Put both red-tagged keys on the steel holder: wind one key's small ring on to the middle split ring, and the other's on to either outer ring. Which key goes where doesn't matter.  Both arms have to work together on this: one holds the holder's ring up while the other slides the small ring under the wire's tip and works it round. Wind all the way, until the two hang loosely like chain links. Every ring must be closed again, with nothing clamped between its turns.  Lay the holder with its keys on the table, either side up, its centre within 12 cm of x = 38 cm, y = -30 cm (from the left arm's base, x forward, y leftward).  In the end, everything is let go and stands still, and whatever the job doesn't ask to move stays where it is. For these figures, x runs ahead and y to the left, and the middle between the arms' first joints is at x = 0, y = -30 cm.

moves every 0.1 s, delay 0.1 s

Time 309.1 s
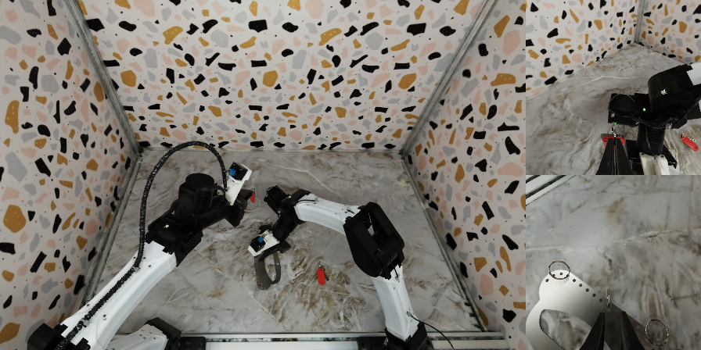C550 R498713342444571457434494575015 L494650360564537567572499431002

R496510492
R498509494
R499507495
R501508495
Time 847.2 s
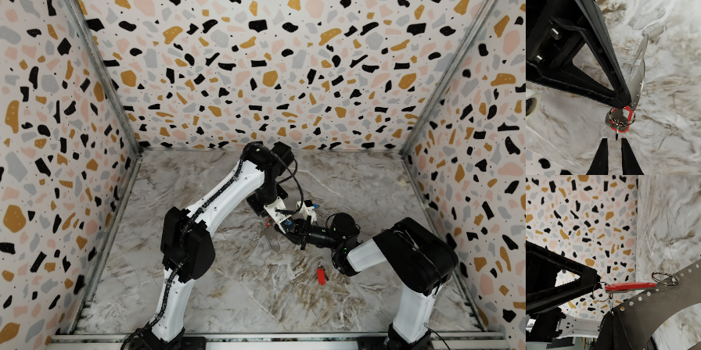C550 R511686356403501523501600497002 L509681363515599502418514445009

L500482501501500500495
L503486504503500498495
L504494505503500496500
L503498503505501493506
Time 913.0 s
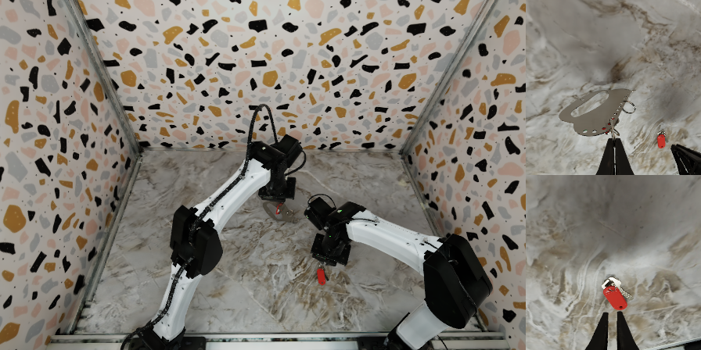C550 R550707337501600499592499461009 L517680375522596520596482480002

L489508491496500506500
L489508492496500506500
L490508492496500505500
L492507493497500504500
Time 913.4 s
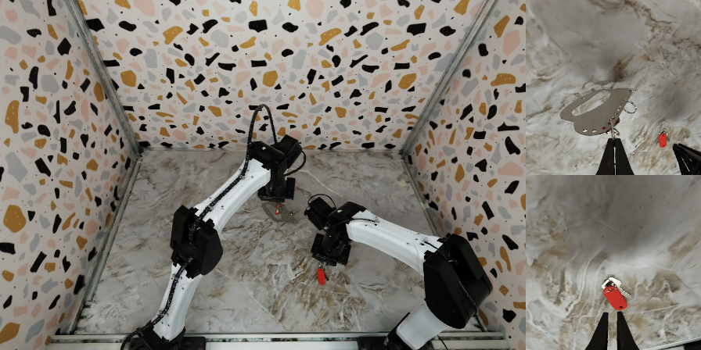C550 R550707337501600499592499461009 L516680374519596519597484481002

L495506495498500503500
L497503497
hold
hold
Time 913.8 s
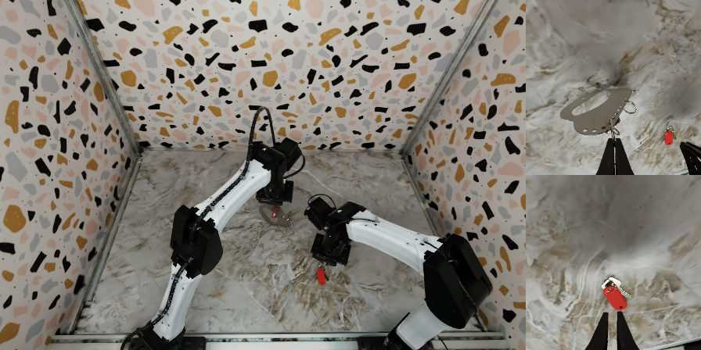C550 R550707337501600499592499461009 L514682373516597517597487482002

L501498501
L501498501
L501498500
L501498500
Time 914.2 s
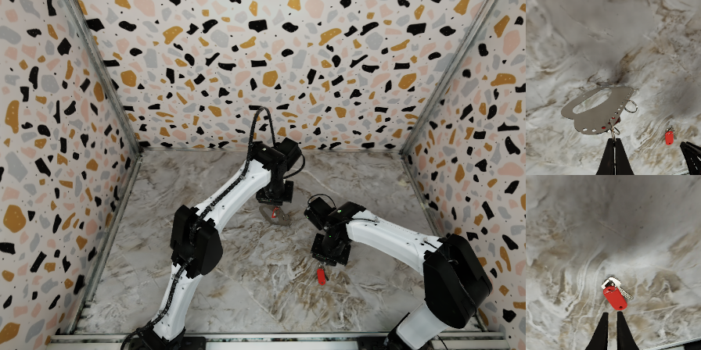C550 R550707337501600498592499461009 L514682373516597517597487482002

hold
hold
L500498501
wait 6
L501501502
L502504503501498498500
L501506495499494498500
L499507485498490499500
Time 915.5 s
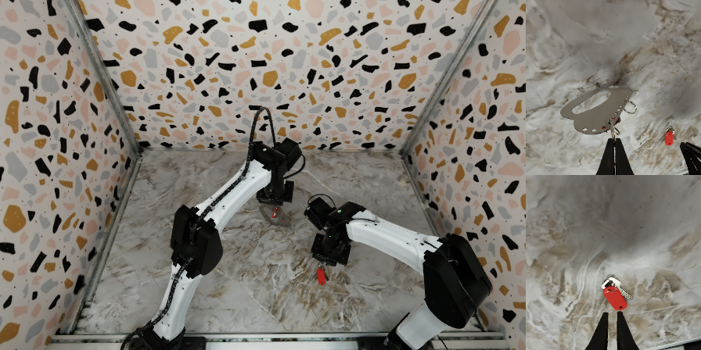C550 R550707337501600498592499461009 L515683373517597518598486484002

L496507474495487500500
L497509469494486500500
L497512468494484500500
L496516468494482500500
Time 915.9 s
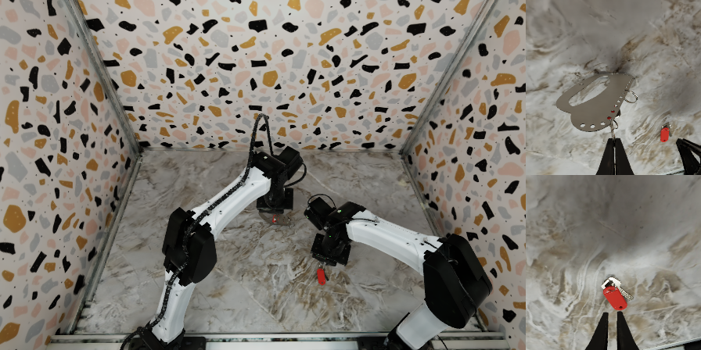C550 R550707337501600498592499461009 L514685364515598514599486494002

L497520468495480500500
L497521469495480500500
L498522473496481500500
L498522477497483500500
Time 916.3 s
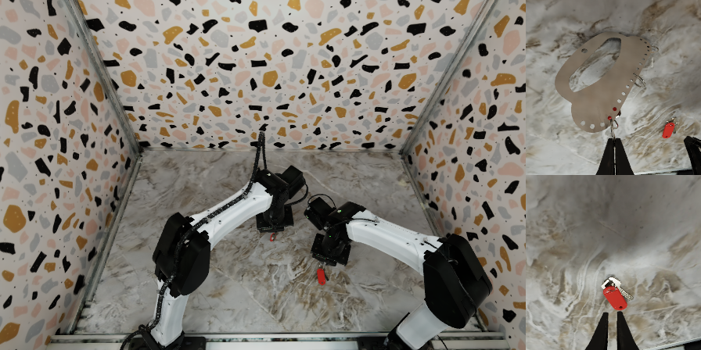C550 R550707337501600498592499461009 L512693352510599509599489511002

L495520484498486500500
L493518488498488501500
L489513494499491500500
L486510497499492500500
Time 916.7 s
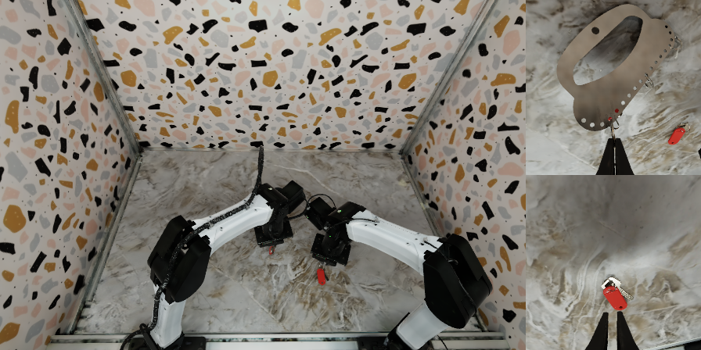C550 R550707337501600498592499461009 L511700347508599507597491522002

L483510499499492501500
L481511500499492501500
L480516502498491501500
L480520502498491501500
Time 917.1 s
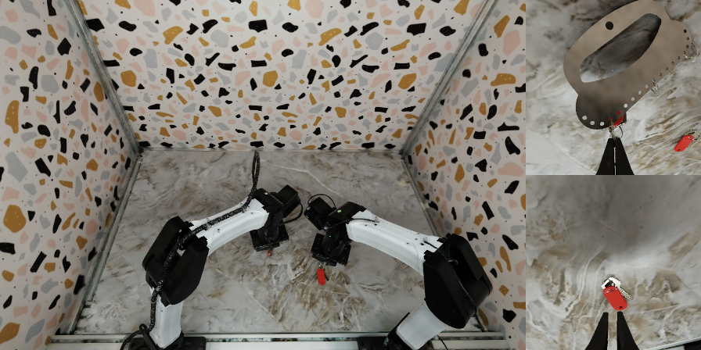C550 R550707337501600498592499461009 L507703347507600507596491527002

L487516501498493501500
L490518499498496501500
L493516499
L491517498
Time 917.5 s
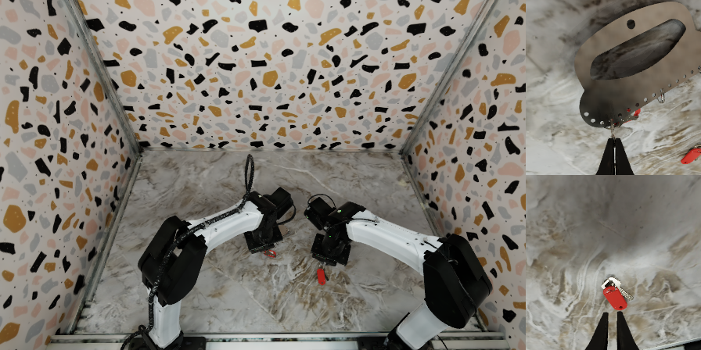C550 R550707337501600498592499461009 L504707347507599507595491531002

L491514498
L493512498
L494511497
L494512496498499502500
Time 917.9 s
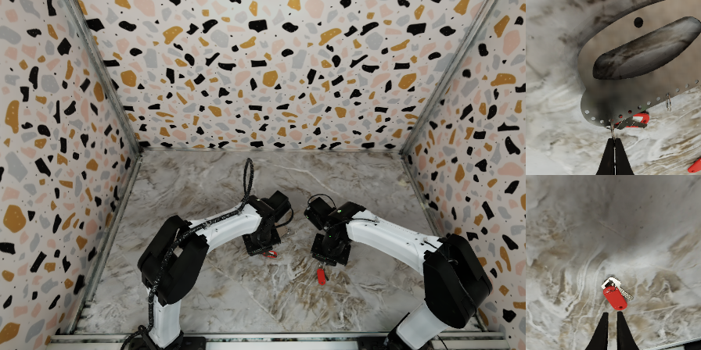C550 R550707337501600498592499461009 L503710347507599507594491532002

L493512495497499502500
L492511495497499503500
L492511495497499503500
L492510495497499503500
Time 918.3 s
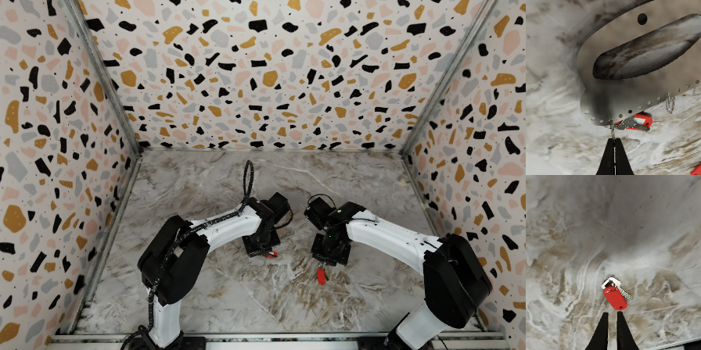C550 R550707337501600498592499461009 L503711347507599507594491532002

L493509495497499503500
L493509495497499503500
L493509495497499503500
L493508495497499503500
L493508496497499503500
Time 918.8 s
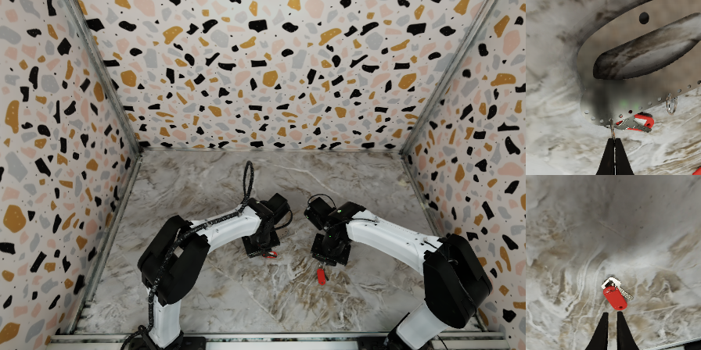C550 R550707337501600498592499461009 L502712346507600507594491532002

L495506497497499502500
L495505498498499502500
L496505498498499502500
L497503498
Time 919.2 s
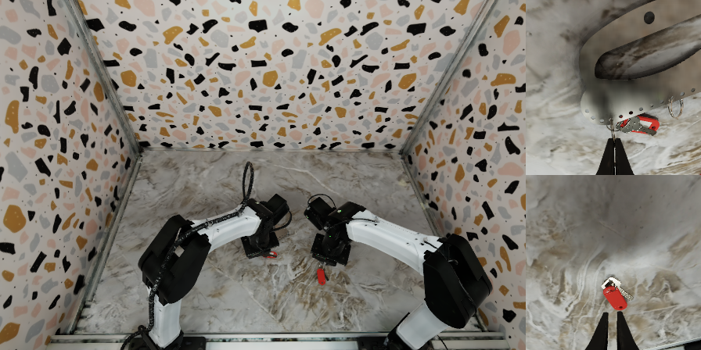C550 R550707337501600498592499461009 L501713346506600505594493533002

L498501498
hold
hold
hold
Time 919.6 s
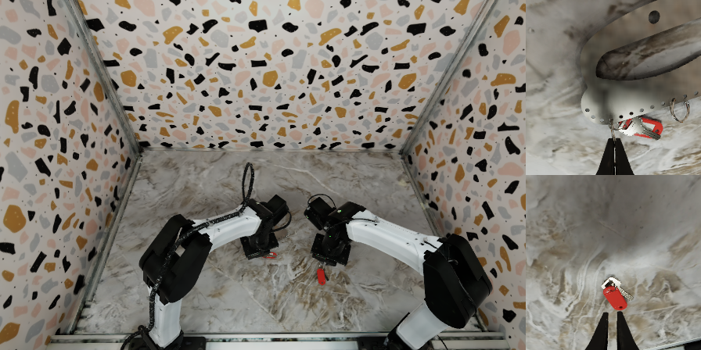C550 R550707337501600498592499461009 L501713346505600505594494533002

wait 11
L501500501
L501501501
L501501501500500499514
L500501500500500500505
hold
hold
L500500500499500500505
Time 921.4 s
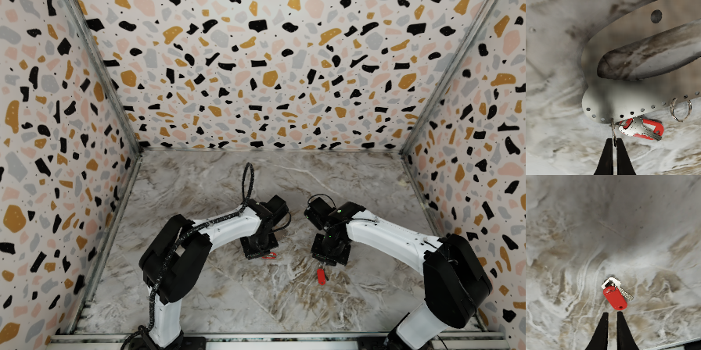C550 R550707337501600498592499461009 L501714345505600504594494533004

L499499499499500500505
L498495498499500501506
L498491497
L498481497498501501500
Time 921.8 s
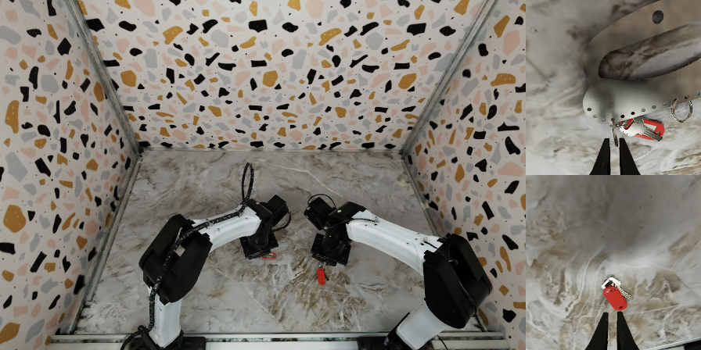C550 R550707337501600498592499461009 L500714345504600503594495533011

L499471498
L499462504502501498500
L497458507504500496500
L497466506503500496500
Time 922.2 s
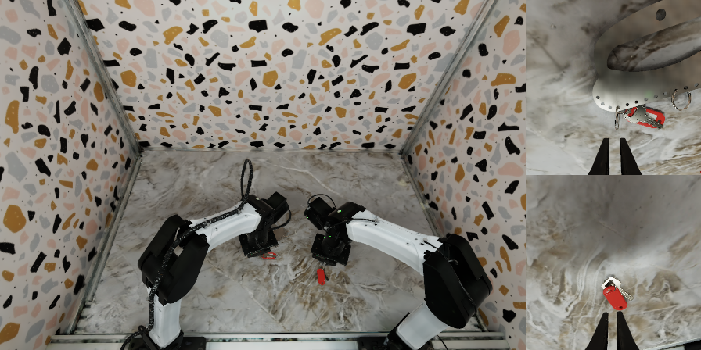C550 R550707337501600498592499461009 L499707345503600502594496534011

L499476504503501497500
L502486502502502498500
L503490501501503498500
L504490502502503498500
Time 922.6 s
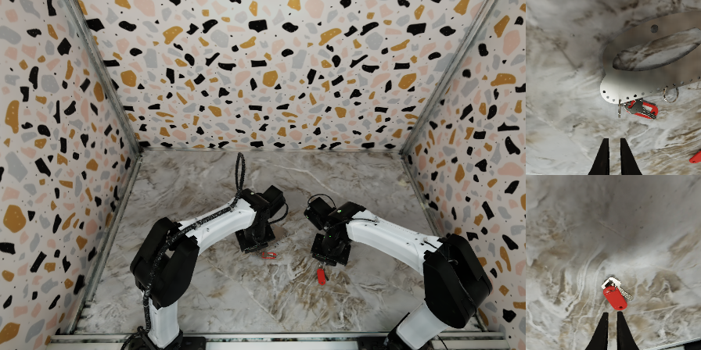C550 R550707337501600498592499461009 L498704345503600503593496536011

L505490502502503498500
L505491503502502498500
L504492502502502498500
L503495501
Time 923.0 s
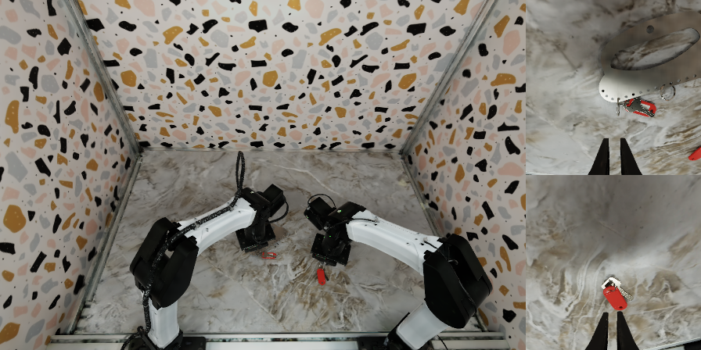C550 R550707337501600498592499461009 L498702346504600504594494534011

L501498500
hold
hold
hold
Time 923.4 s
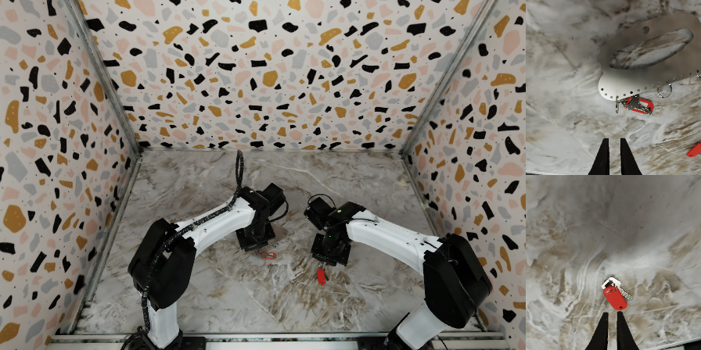C550 R550707337501600499592499461009 L498701346505600505594494533011

R501508499500498500500
R502514499500496500500
R503518498500495500500
R504519497499495500500
R503517498500495500500
R502512499500496500500
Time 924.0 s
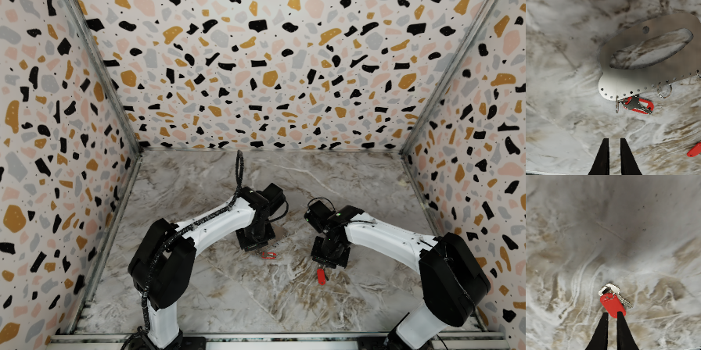C550 R551712337501600499593499464009 L498701346505600505594494533011

R501511498500497500500
R502511498
R502513497
R503514496
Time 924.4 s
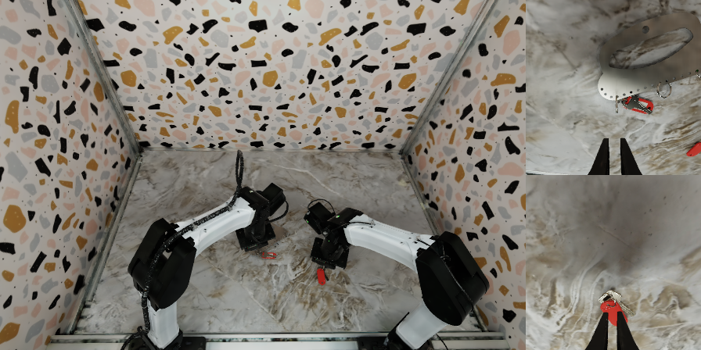C550 R551714337500600499594500465009 L498701346505600504594494533011

R502511497
R502508497
R502505497
R503505496
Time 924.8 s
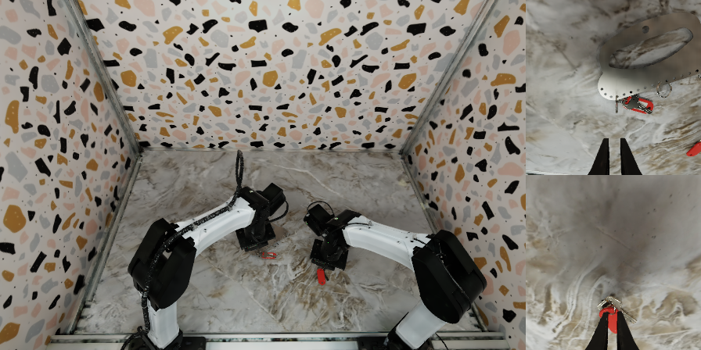C550 R551715337500600500594500465009 L498701346505600504594494533011

R503505496
R503505496
R503504496
R502502498
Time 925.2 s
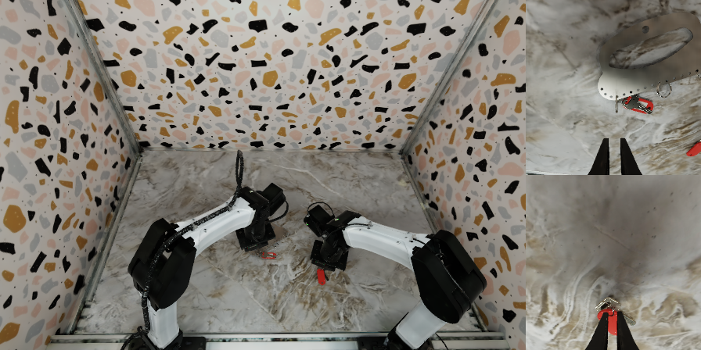C550 R551716337500600499594499466009 L498701346505600504594494533011

hold
hold
hold
R499501500
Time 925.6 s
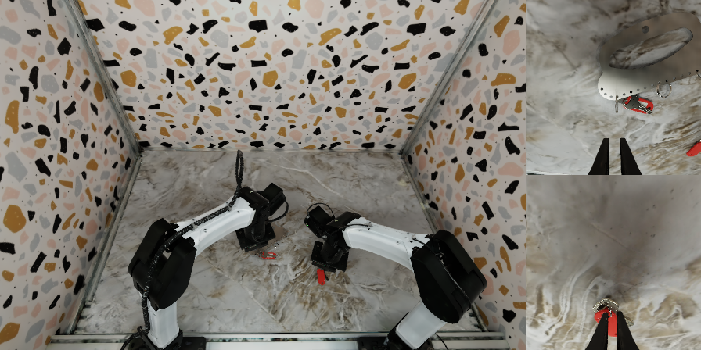C550 R552717336501600499594499467009 L498701346505600504594494533011

R498503500
R499504500
R499505500
R500505499
R499504499
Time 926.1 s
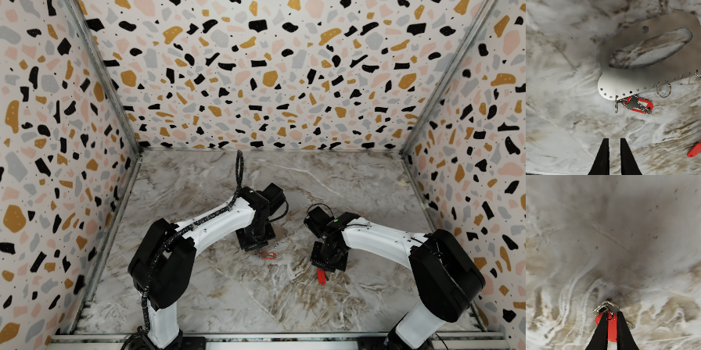C550 R551718337500600499594499467009 L498701346505600505594494533011

R500503499
R500503498
R500503498
R500502498
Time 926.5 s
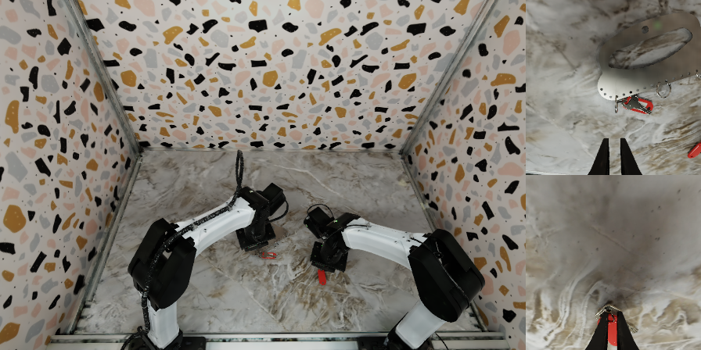C550 R551718337500600499594499467009 L498701346505600505594494533011

R500502498
R500502498
R500502498
R500502498
R500502498
R500502498
R500501498
hold
R500501498499500500495
R500501498499500500495
R501501498499500499495
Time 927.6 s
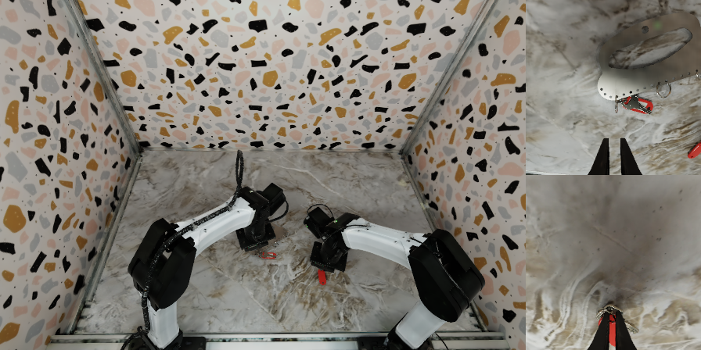C550 R551718337500600499594500467006 L498701346505600505594494533011

R501501498
R501501498
R501501498499500499507
R501501498
R501501498
R501501498
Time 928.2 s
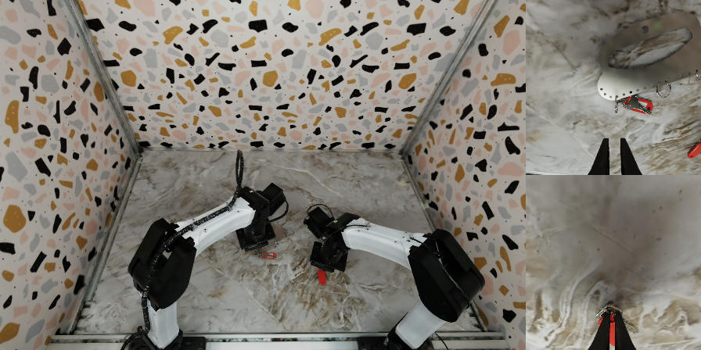C550 R551718337500600499594500467006 L498701346505600504594494533011

R501501498
R501501498
R501501498
R501501498
R501500498
R501499497
R501498497
R502497497
R501496497
R501494498
R501492498
R501489497
R501486498
R500483500
R499484501
R497484504
R496486505
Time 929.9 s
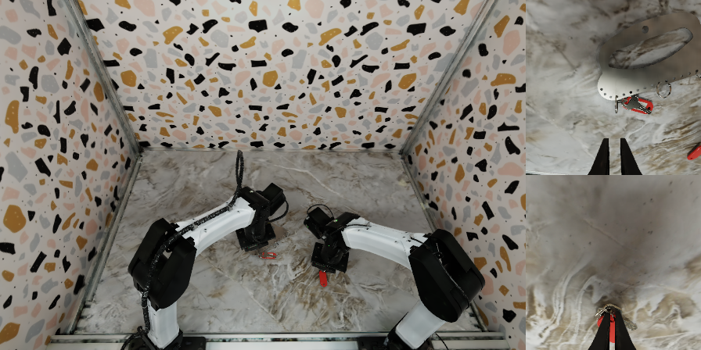C550 R552717335502600497594497467006 L498701346505600504594494533011

R496486505502500502500
R495486506503500502500
R495486506503500502500
R496488505503500502500
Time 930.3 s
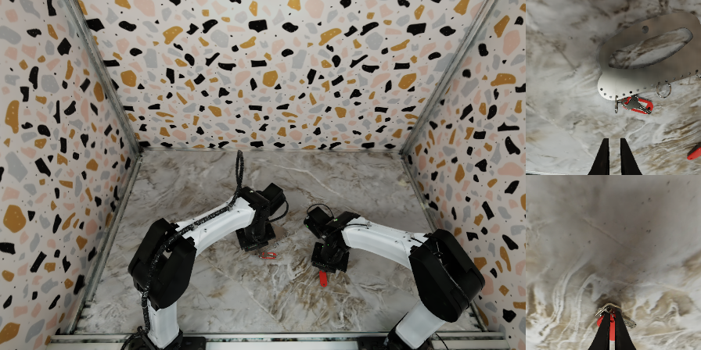C550 R552716336501600497594498467006 L498701346505600504594494533011

R498491503
R499495501
hold
hold
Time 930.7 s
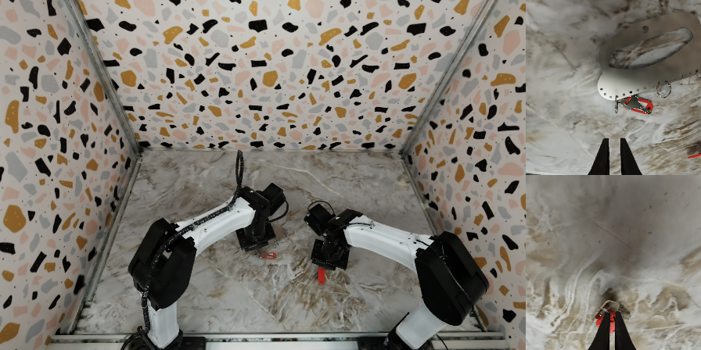C550 R551714336501600499594499467006 L498701346505600504594494533011

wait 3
R503490493499501499500 L502497501501501499495
R506480486497501498500 L504494502503503498495
R504471484498500499500 L508490505506507496495
R502466486 L512486507510511494500
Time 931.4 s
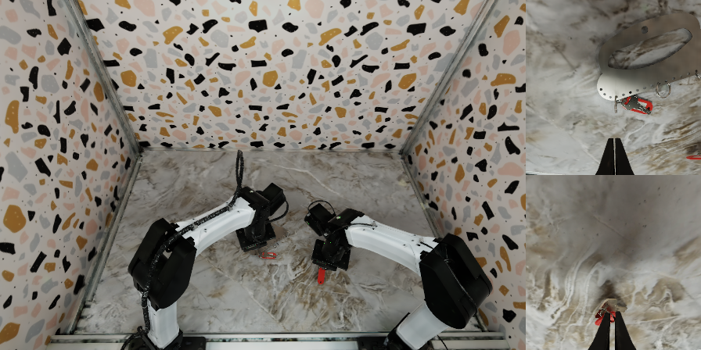C550 R551707334501600499594499467006 L499701347506600506595492531000

R499476492500496502500 L518482509515516492500
R497486497500493505500 L521477508519520490500
R495493502501486509500 L522476507522522489500
R491493507502479514500 L522477508524523489500
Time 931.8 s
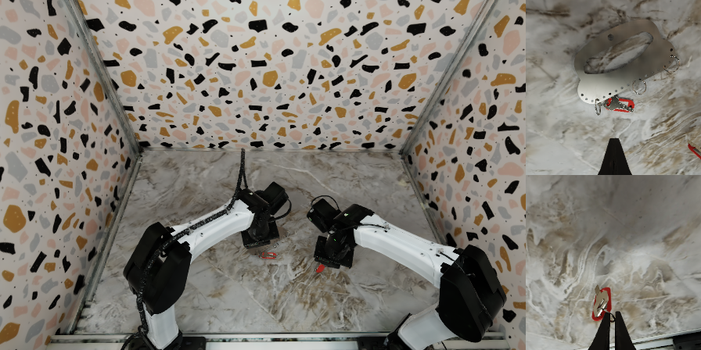C550 R550702334497600501596503472006 L504697348516597516597482515000

R488491512507471519500 L524478510526523490500
R485489517512465523500 L525478511528524490500
R483489520519459525500 L526477512529523490500
R481488522523455526500 L527475513531522490500
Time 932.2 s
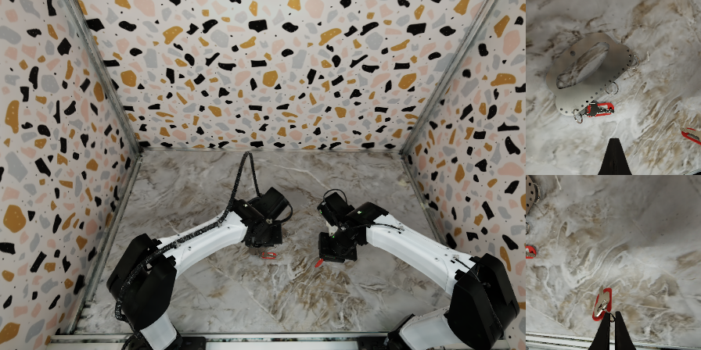C550 R549697339476597508597524503006 L511694349531590531595472486000

R479488525529453525500 L528473514532521490500
R477486527534453524500 L529471514533521490500
R476484528540453522500 L528470514534520489500
R476481529545454521500 L528469514535519489500
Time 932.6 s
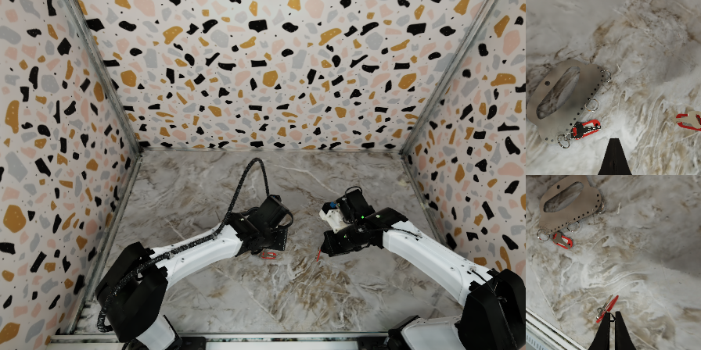C550 R546695345453586519581534547006 L517692351544579543588472461000

R476479530550455518500 L528467513536518489500
R476477530554457516500 L530465513537517488500
R477475529558459513500 L529464512538516488500
R478473529561461512500 L528463511538514487500
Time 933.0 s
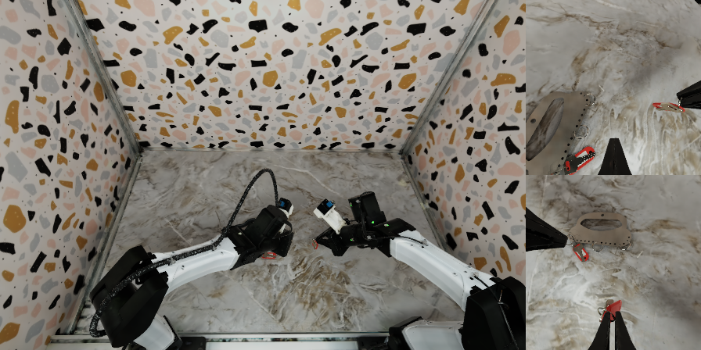C550 R542693353434568531554514583006 L523691352556564552578481440000

R481474526559465509500 L526465510536512488500
R482476524557468507500 L524468509534511488500
R485484518548474505500 L521476508529509490500
R488493513539479504500 L516484506524507492500
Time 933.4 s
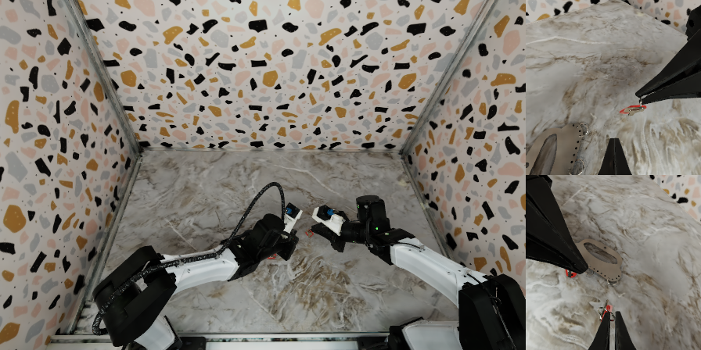C550 R539690359423551539532478592006 L528689354565548558570491429000

R491499507527485503500 L512489503518505494500
R494502504518489503500 L508492501513503495500
R496500501511493503500 L506489500510502495500
R497500500508494503500 L504487500508501495500
